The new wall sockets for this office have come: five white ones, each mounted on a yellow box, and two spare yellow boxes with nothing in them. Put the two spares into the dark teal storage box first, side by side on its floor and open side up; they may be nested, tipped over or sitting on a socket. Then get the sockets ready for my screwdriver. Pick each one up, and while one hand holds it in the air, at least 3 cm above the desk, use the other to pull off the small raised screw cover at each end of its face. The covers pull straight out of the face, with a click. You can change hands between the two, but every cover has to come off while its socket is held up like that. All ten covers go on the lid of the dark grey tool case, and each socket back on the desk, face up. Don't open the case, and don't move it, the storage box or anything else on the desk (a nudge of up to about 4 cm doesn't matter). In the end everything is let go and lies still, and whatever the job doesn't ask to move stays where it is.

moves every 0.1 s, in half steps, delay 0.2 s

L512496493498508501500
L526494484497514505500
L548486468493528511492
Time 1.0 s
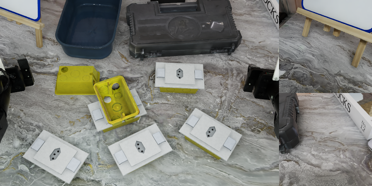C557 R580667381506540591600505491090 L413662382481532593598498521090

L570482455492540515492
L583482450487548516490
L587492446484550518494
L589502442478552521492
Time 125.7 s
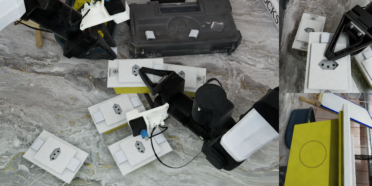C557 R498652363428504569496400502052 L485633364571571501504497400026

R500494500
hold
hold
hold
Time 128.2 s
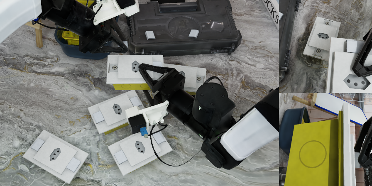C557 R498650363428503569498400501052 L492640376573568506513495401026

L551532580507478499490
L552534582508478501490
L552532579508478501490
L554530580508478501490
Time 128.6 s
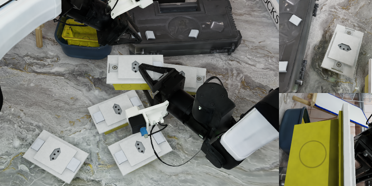C557 R498650363428503569498400501052 L499646388573567513522495403026

L551530580507478499490
L551530580507478499490
L548536577506476501490
L550540576506476501490
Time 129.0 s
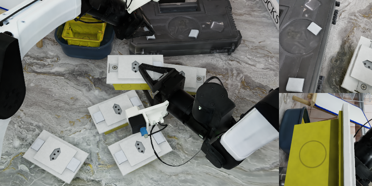C557 R498650363428503569498400501052 L507651400572566521531496405026

L544536562506478501490
L535546552507482502490
L528556540507488502490
L520556530507492502490
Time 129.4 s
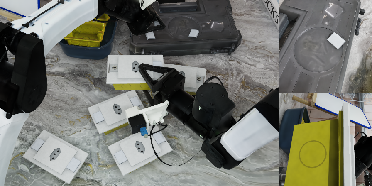C557 R498650363428503569498400501052 L513658409570566527539496408026

L517554520507494502490
L513538513507496502490
L511528507507496502490
L510524502505496503490
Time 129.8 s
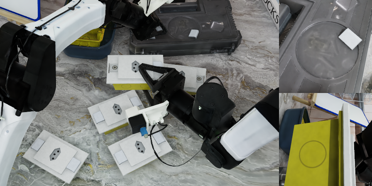C557 R498650363428503569498400501052 L514665413570566529541497409026

L507526499
L506524498503498503514
L507520496503498503514
L507522496501498504512
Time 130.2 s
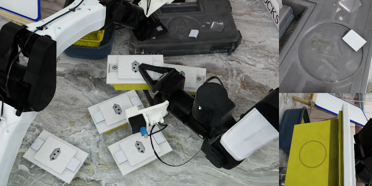C557 R498650363428503569498400501052 L514666413570565531542498409026

L507518496
L507514496
L503514497
L499488498
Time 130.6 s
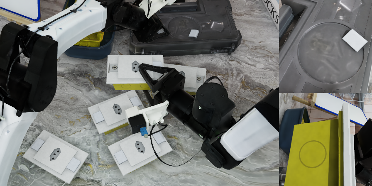C557 R498650363428503569498400501052 L515667413569565532542499409038

L496462501
L480424483502504499509
L466390466503510495509
L443370438504518492517
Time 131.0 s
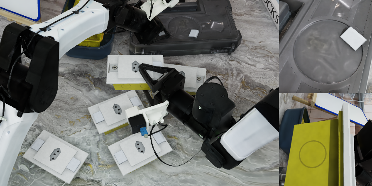C557 R498650363428503569498400501052 L515667412568566531543499410042

L455374446507518489512
L442364439511522485507
L436376429510526484513
L422388403506530485513
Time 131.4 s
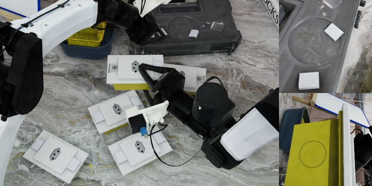C557 R498650363428503569498400501052 L509655405571565527538498407059

L427392405507530484517
L438400409509530482510
L447414411507530484505
L452438405506530485500
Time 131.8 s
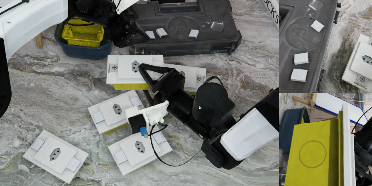C557 R498650363428503569498400501052 L497645393576562520528498404081

L451452400504528486500
L449456397504528486500
L464452426506522485500
L466454427507524484508
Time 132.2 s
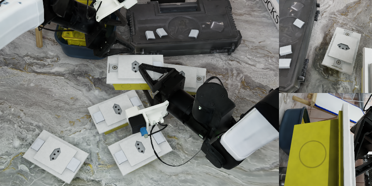C557 R498650363428503569498400501052 L490642380580559512517497402081

L464462418507524484508
L458468405504526483505
L476474421504520486500
L501476442506516485500
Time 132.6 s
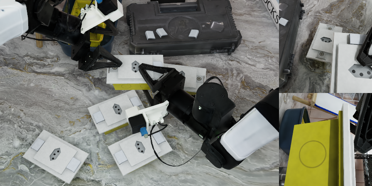C557 R498650363428503569498400501052 L484642371582556505508497400088

L522490461505512488500
L532496476504508489500
L530484483507508489500
R500496500 L528486490505504491500
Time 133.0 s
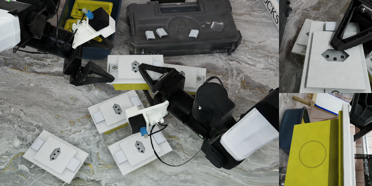C557 R498651363428503569497400502052 L485645365584554502504498400089

R500494500 L522490492502502493500
R500496500 L522492492501502494500
L518492493
L515496496
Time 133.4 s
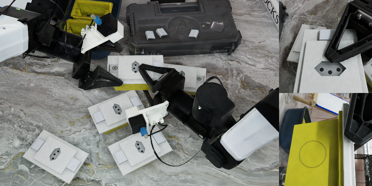C557 R498651363428503569497400501052 L489646364585552501502500400089

L512502495
L513506494
L513508494
L513508494
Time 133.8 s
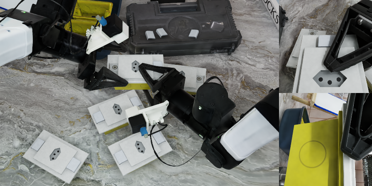C557 R498650363428502569498400501052 L491646365586552502501501400089

L507502496
L505498496
L500496497
L501494494
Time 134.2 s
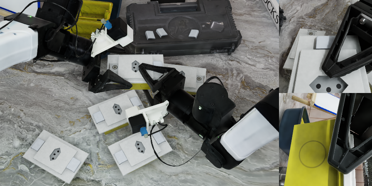C557 R498650363428502569498400501052 L493648365586552502502500400089

L499496493
L499496493
L499496493
L499496493
L499496493
L499496493
L501496494
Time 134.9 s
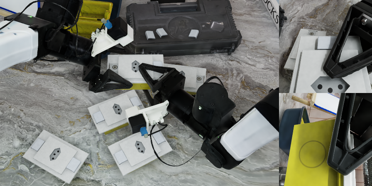C557 R498650363428502569498400501052 L493648365586552502502500400089

L500494497
L500494497
L500494497
L502494499
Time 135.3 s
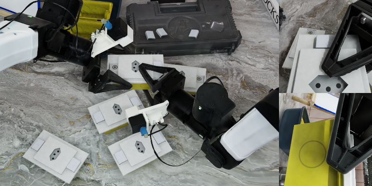C557 R498650363428502569498400501052 L493648364585552501502499400089

L502494499
L500494500
L500494500
L500496500
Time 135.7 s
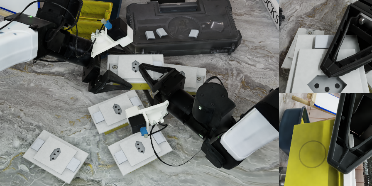C557 R498650363428502569498400501052 L493648364586552501501499400089

L500496500
L500496500
L500496500
L500496500
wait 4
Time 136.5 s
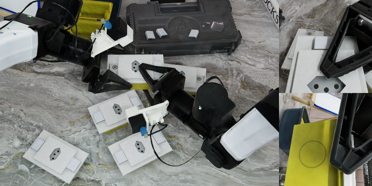C557 R498650363428502569498400501052 L493647364586551501501499400089

hold
hold
L501500502500500500460
L501500502500500500460
L500500503502498499460
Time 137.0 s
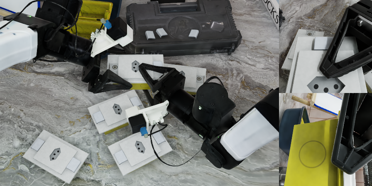C557 R498650363428502570498400501052 L493647364586551500501499400077

L500500503502498499460
L500500503502500499460
R499500498500500500538
R500500500500500500538
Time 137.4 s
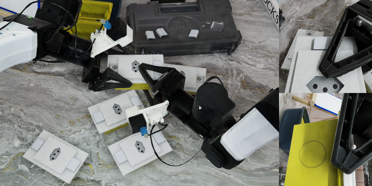C557 R498650363428502569498400501052 L493647364586551501502499400077

R500500500500500500532
R500506500
R500508500
R500508500
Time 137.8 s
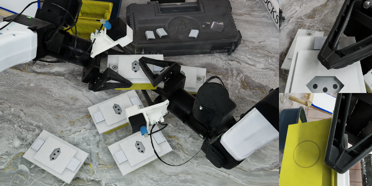C557 R498649363428501569499400500088 L493647364586551501502499400077

R500508500
R517510496490500498500
R536510491483500498500
R565508485473500499500
R582508476466496500500
R572516474465494498500
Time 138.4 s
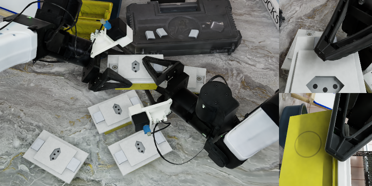C557 R503648364429504571499400504088 L493647364586551501501499400077

R554524474455490499500
R538534471445488496500
R526532475437488495493
R512522480432490496493
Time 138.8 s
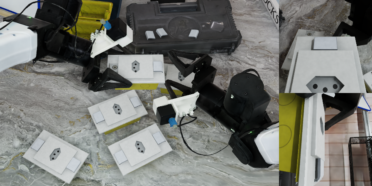C557 R515644363430511570502402517088 L493647364586551501501499400077

R501518486429490496490
R502522483425490497494
R506528482424492496492
R506526476425492497495
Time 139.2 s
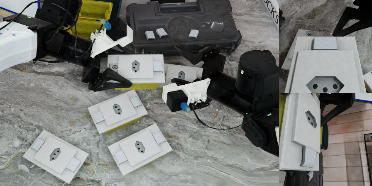C557 R517640364428527564503409541077 L493647364586551501501500400077

R505520475426492499492
R504518473426492499495
R500520474425492500492
R495524473425492500495
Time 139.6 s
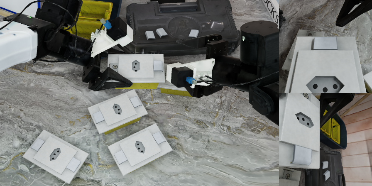C557 R518637365427543553503424565067 L493647364586551501501500400077

R492524468425492500493
R489520468425492500500
R484518469426492502494
R483516470426492502500
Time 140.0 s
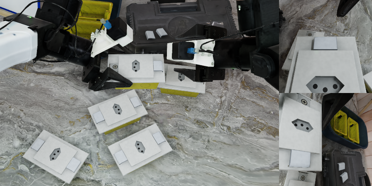C557 R516635366426556538502446584059 L493647364586551501501500400077

R483518467430492503493
R485516466436494504495
R485514463442494502500
R485510466446494503500
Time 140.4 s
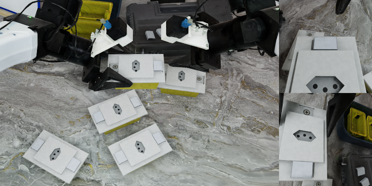C557 R513635367425563520500470595051 L493647364586551501501500400077

R483506470447494502500
R484508469451494504500
R489510468461496503500
R495510465471496503500
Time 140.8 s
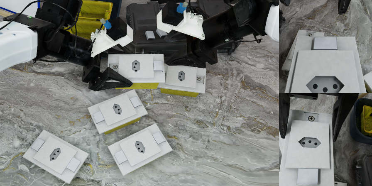C557 R511634367425565508500488599051 L493647364586551501501500400077

R496508470478496502500
R495506475483496504500
R495506478484496503500
R495504481487496503500
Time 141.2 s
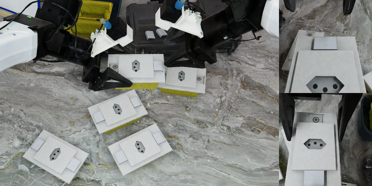C557 R511635365425566504501495600051 L493647364586551501501500400077

R497506484488496502500
R497504490491498502500
R498502494
hold
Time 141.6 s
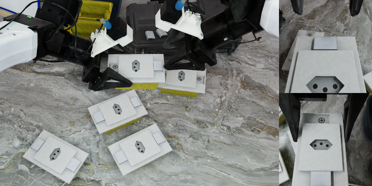C557 R511636363424565499500500600051 L493647364586551501501500400077

hold
hold
hold
hold
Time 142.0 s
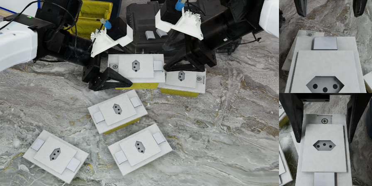C557 R511636363424565499500502600051 L493647364586551501501500400077

R490510503501500502500
R478518505501498504500
R478520505
R476530499
R479534497500498503500
R482534497
R485530497
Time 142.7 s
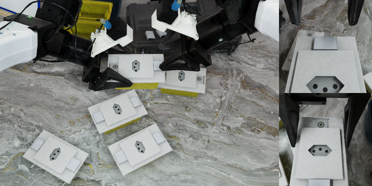C557 R508638364423563499499501600051 L493647364586551501501500400077

R487522497
R490524498
R492526496
R493532495
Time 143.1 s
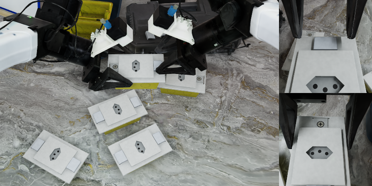C557 R507640364422563499499500600051 L493647364586551501501500400077

R495532494
R495524494
R495518494
R495514494
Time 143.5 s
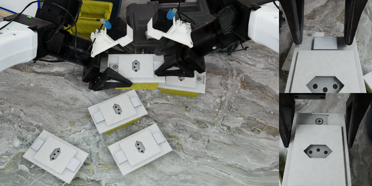C557 R507643364422563499499500600051 L493647364586551501501500400077

R495514491
R495514491
R495514491
R496510493
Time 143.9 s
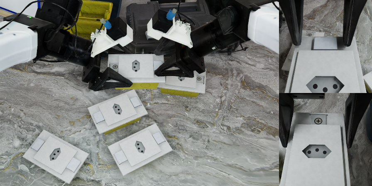C557 R506643365422562499499500600051 L493647364586551501501500400077

R499508496
R502508496
R502506496
R503506497
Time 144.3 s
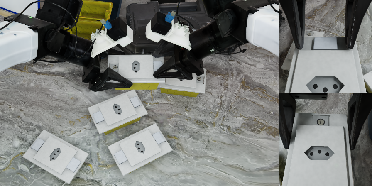C557 R506644364421562499499500600051 L493648364586551500501499400077

R502504499 L501496502
R502504499 L501496502
R503504497 L501496502
R503504497 L501496502
R502504499 L501496502
R502504499 L501496502
L500496503
L501496502
L501496502
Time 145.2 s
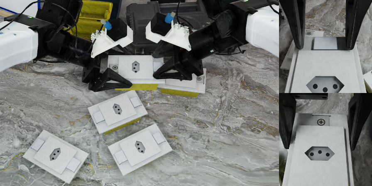C557 R506644364421562499498500600051 L493648364586551500501499400077

L500496500
L500496500
L500496500
L502496499
R502502499498500501460 L500496500
R502502499498500501460 L500496500
R503500503500502500467 L502494496
R503498500498500501475 L503496497
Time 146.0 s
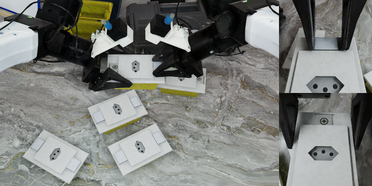C557 R506645364422562499498500600026 L493648364586552501502499400077

R502498499498500501475 L502496499
R502498499498500501475 L502496499
R502490499 L502496499
R503482497497502497490 L502496499
R503474497 L502496499
R502466499496502495490 L502496499
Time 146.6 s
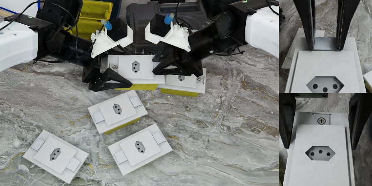C557 R506644364422562499498500600026 L493648364586552501501499400077

R503462500498504494490
R500458500498504494490
R498458501 L494508499498496507490
R497454503499502496490 L492512499499496508490
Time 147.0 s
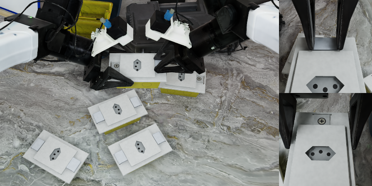C557 R507642364424565499500502600026 L494646364588548500500500400077

R495452504 L490516500498496510490
R494452505500502497490 L491522502496494511490
R494460508 L490528500493494511490
R492462509504502505490 L490530503493494511490
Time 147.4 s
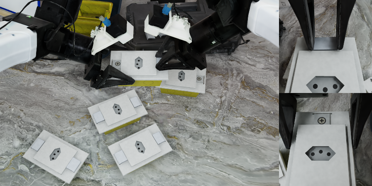C557 R507639363428569498501505600026 L495643363589546500499502400077

R490462510506500508490 L488528502493494511490
R490462510508500509490 L488528502493494511490
R490462510508500509490 L490528503493494511490
R492462512508500509490 L490526503495494509490
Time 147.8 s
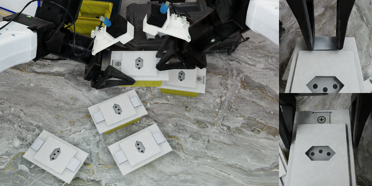C557 R507639362429571497502506600026 L495644363589547499498502400077

R492466512508500509490 L496514501
R494476508506500508490 L507494496499504493490
R494488502504498505490 L512484495501508489490
R497490503 L512482495501508489490
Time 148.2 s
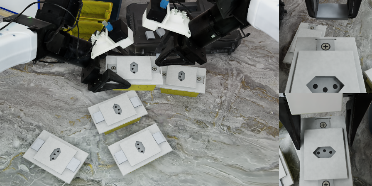C557 R507636363428569498502505600026 L492649364583555503504499400077

R497492503 L512482495501508489490
R498494504 L512482495502506490490
R498496501 L510482500504504492490
L507486502503504495490
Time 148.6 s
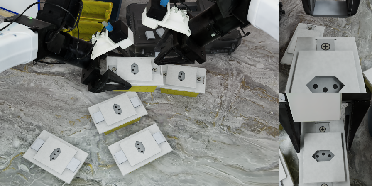C557 R506635363427569498501505600026 L493649363585553501503498400077

L504490502
L503492500
L503494503
L501496502
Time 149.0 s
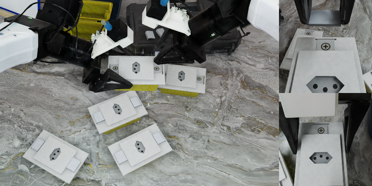C557 R506635363427568498501504600026 L493648363586551500501499400077

hold
hold
hold
hold
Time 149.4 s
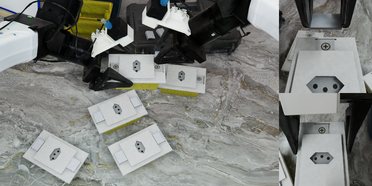C557 R506634363427568498501504600026 L493647364586551500501499400077

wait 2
R514508520501504502490 L519502489500506500490
R528516537501508502490 L540502480500512500490
R542524556501512502490 L563502469500520500490
R552536569498516501490 L576502460498526501490
R550546573496514501490 L578504456498528501490
R533546556494510499490 L554504468498520501490
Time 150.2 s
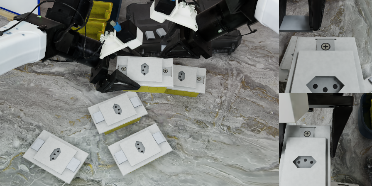C557 R512634370426567505507500600026 L501647360586551493492500400077

R533548556494508499490 L552506465498520501490
R537544557496510501490 L557504463496522501490
R546548568497512503490 L571502457497526500490
R539546556494510502490 L558504460497522500490
